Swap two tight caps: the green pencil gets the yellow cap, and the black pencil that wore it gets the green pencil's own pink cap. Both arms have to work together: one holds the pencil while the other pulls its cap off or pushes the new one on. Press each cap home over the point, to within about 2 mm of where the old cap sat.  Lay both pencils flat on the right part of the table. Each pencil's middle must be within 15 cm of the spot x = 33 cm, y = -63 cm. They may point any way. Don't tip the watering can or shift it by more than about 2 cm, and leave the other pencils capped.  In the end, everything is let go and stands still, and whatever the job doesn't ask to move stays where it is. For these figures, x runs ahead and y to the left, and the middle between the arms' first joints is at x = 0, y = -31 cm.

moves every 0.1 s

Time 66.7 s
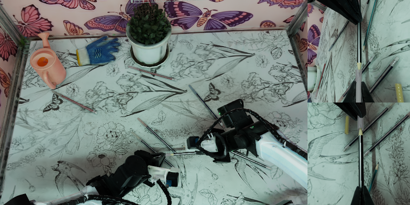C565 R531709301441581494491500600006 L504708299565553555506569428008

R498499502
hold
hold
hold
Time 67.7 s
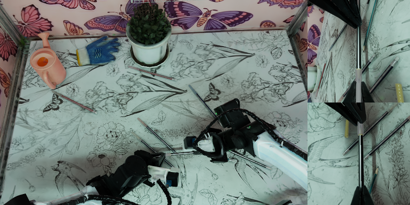C565 R529709301441580494491500600006 L504708299565553555506569428008

R492498499 L501499499
R492498499500500501495 L502498499
R492498499 L502498498500501499492
R493497499500500502495 L503497498
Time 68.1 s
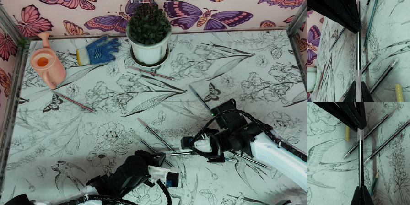C565 R527709300441581494491501600006 L504708299565552555506569428008

R493497500 L504497498500502498492
R495497500 L503497499
R495497500 L503497499
R495497501 L503497499
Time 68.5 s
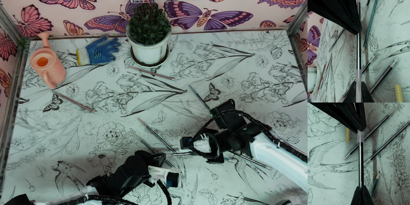C565 R526709300441581494491501600006 L504708299565552555506569428008

R495497501 L503497499
R495497501 L503497499
R495497501 L503497499
R495497501501498502495 L503497498
R496497501501498502495 L503497498
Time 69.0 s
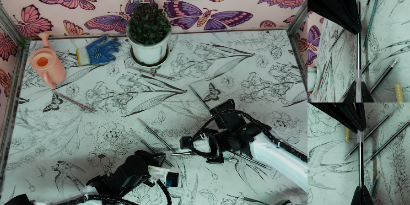C565 R526709300441581494491501600006 L504708299565552555506569428008

R496497500501498502495 L503497498
R496497500501498502495 L504497498
R497497500 L504497498
R497497500 L504497498
R497497500 L503497498
R497497500 L503497498
R497497500 L503497498
R497497500 L503497498
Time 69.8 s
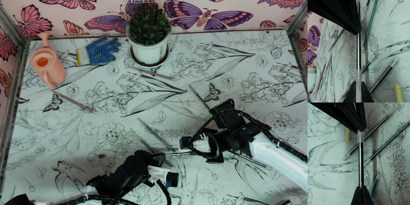C565 R526709300441581494491501600006 L504708299565552555506569427008

R497497500 L503497499
R497497500 L503497499
R498499501501500501495 L501499500501500500492
R499500502 L499500501
R500500502501501500495 L498500501501499501492
R501501502 L498501502
R501501502 L498501502
R501501502 L498501502
R501501502 L498501502501498501536
R501501502 L498501502501498501536
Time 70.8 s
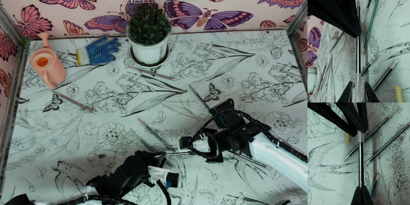C565 R525709300441580494490500600006 L505707299567551554506569428018

R502502502 L496503502500498502525
R509506499498503495495 L489509506499495505500
R511508497497503494495 L488511506499494506500
R511508497497503494495 L489510505499495506500
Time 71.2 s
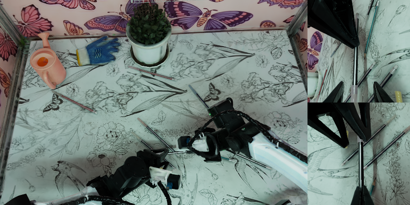C565 R523707301438578495489498599006 L507705298570548553506569428043

R510507498497503495495 L490509504499496505500
R508506498498502496495 L492507503499497504500
R510505499499502497495 L492502500500498503500
R513504500 L492498497
